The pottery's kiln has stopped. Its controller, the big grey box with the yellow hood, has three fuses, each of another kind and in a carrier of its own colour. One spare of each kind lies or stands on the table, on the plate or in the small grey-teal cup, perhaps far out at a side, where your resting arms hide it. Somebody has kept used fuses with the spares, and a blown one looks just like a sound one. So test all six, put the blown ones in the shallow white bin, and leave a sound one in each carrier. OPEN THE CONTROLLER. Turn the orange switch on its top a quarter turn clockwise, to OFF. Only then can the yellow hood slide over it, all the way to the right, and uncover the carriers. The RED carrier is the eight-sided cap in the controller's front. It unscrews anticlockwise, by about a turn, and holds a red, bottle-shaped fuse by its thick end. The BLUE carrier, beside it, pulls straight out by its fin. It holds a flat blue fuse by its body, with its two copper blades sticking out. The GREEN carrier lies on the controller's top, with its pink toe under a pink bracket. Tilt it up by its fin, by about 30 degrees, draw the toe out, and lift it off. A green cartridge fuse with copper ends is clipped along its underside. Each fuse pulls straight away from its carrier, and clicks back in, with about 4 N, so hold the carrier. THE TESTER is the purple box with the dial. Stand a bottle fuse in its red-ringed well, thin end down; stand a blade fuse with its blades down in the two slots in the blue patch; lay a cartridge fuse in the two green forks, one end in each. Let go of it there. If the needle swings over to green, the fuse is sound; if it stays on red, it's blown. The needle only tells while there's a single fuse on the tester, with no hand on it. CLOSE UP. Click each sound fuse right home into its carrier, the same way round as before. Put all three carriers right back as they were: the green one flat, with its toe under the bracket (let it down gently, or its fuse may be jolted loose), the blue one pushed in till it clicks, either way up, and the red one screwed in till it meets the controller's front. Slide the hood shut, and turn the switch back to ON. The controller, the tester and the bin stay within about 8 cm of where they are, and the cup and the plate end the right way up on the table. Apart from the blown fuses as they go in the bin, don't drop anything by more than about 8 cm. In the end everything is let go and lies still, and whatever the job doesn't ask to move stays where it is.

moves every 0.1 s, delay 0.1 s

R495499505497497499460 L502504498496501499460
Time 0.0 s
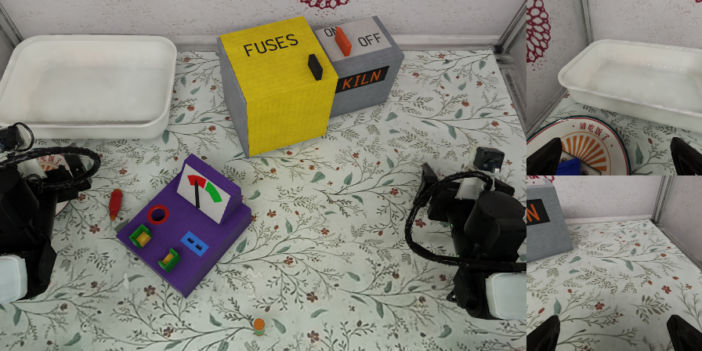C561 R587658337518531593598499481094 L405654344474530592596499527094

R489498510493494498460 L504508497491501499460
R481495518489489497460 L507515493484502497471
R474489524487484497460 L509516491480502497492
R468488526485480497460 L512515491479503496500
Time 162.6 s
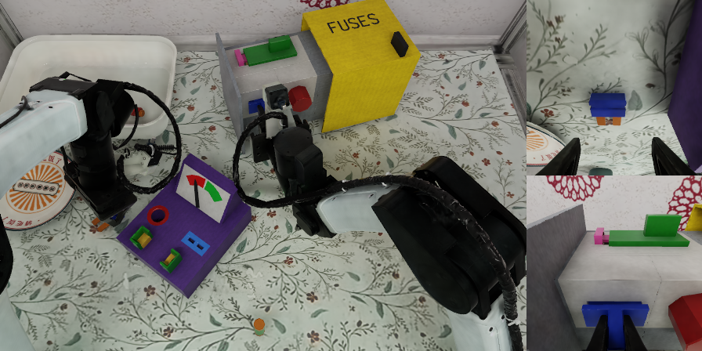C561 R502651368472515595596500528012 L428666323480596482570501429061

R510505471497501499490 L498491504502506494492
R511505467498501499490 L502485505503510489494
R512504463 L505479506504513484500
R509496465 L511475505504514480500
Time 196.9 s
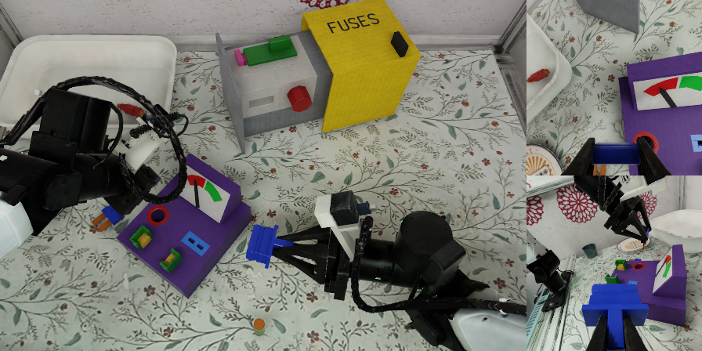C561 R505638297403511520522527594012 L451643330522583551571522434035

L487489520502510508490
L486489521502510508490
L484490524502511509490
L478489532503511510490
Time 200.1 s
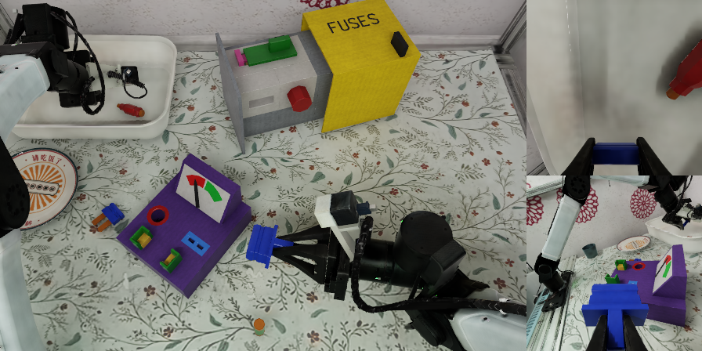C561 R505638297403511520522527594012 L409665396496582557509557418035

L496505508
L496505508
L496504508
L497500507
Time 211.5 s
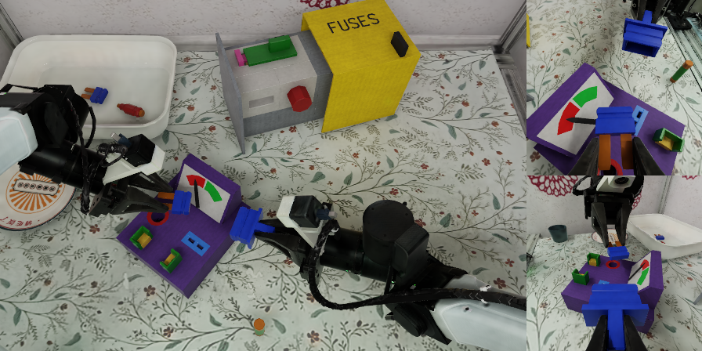C561 R499641305409522534535498594012 L463646318580558488489494401028

L527486489503514487490
L523485492502509487490
L520484494501506488490
L519484495500504489490
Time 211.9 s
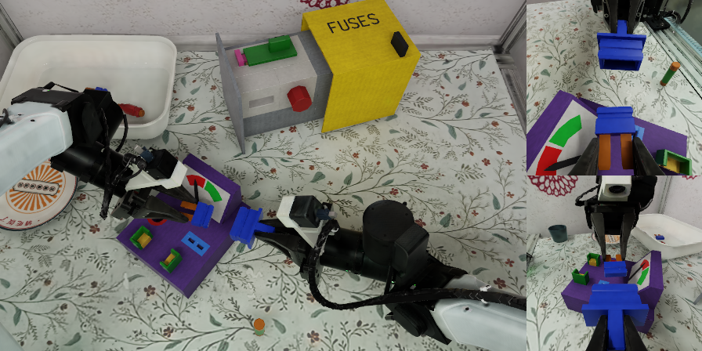C561 R499641305409522534535498594012 L471648315580555476472499404028

L518485496500503490490
L515484498500501490490
L514484499500500490490
L513485499499500491490
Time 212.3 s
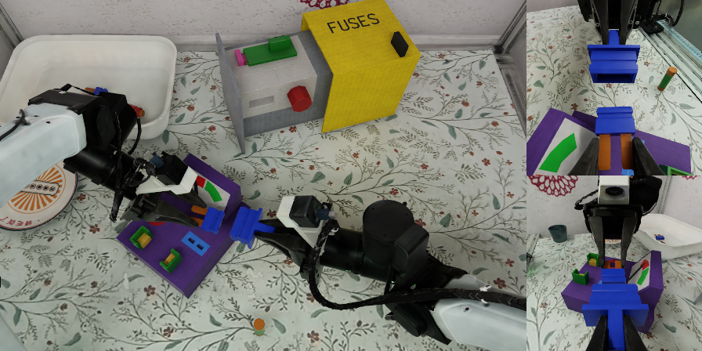C561 R499641305409522534535498594012 L474648313580553472467500405028

L514485497499500491490
L513485496498500492490
L510485498498499492490
L507486498497498492490
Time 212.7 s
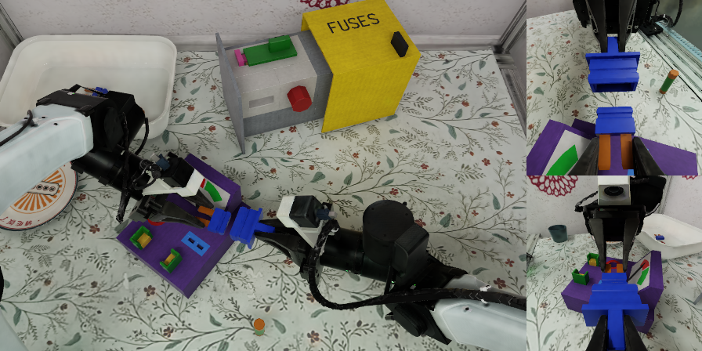C561 R499641305409522534535498594012 L477648313580552471465503406028

L506486499497497492490
L505486498497498493490
L505486498497498493490
L505486497497498493490
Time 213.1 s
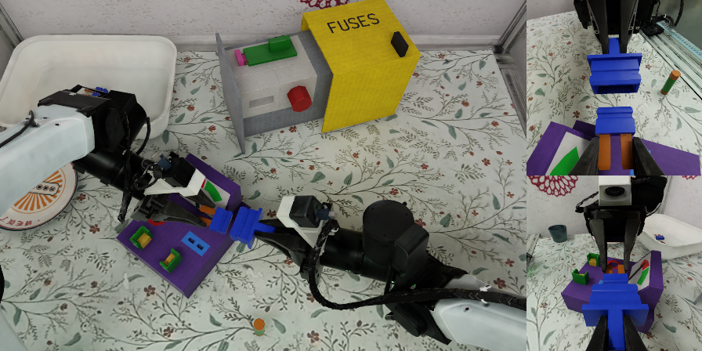C561 R499641305409522534535498594012 L478648313581552472465503406028

L504487497497498494490
L503489497497498495490
L502491497498499497490
L500493497
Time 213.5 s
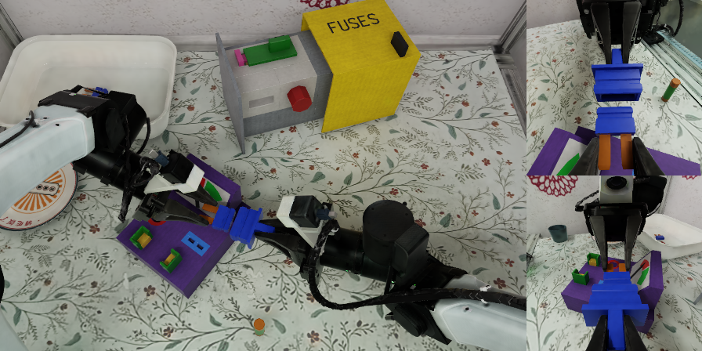C561 R499641305409522534535498594012 L479646313584547472467503406028

L499495498
L499497499
hold
hold
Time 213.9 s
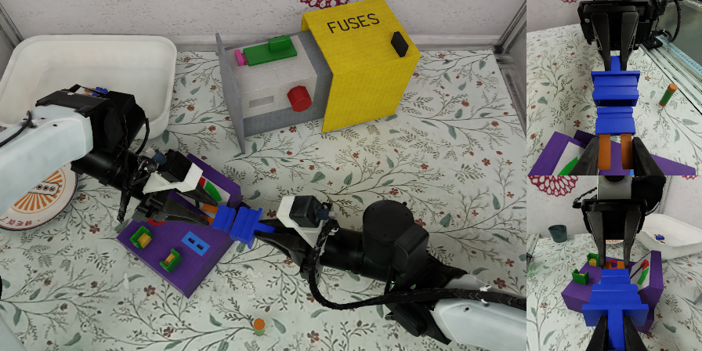C561 R499641305409522534535498594012 L479644312584546472467502406028

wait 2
L500500500
L501500500500501499490
L501500499
L502500499499502499490
L502500500
hold
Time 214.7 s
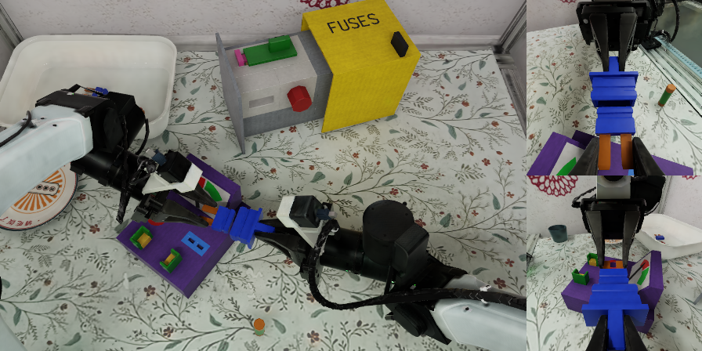C561 R499641305409522534535498594012 L479644312584546471467501406028

L502500502
L502500503
L502500504
L502502503
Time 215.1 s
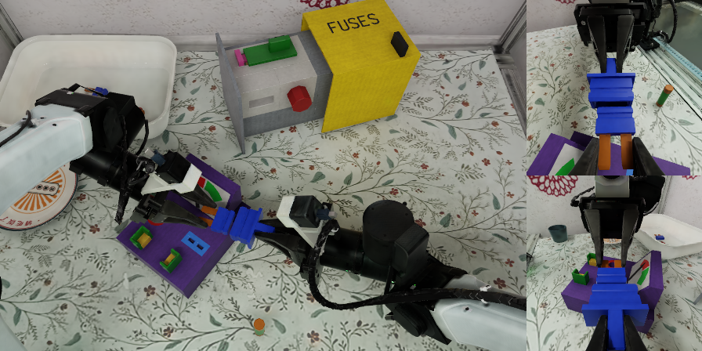C561 R499641305409522534535498594012 L479643311584545470466501406028

L502503502
L501503500
hold
hold
